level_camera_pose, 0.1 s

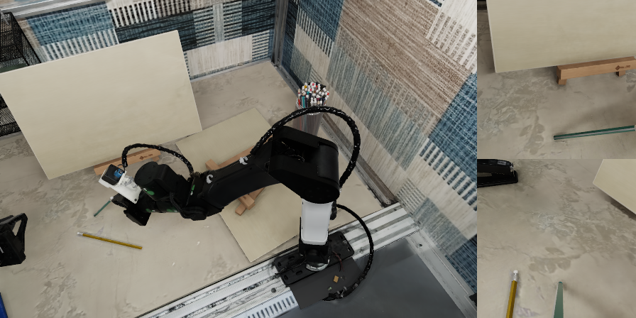R -287 723 404, -88 42 23, 25 -1 97, 4. L -425 602 290, 0 44 90, 98 -17 8, 21. Camera 863, 0 81 59, 100 0 0
R428681351412542523525499597004 L394650322500544590598483508021

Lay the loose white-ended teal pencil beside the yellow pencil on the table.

R434687349414545523526500597002 L394650322500544590598483508020
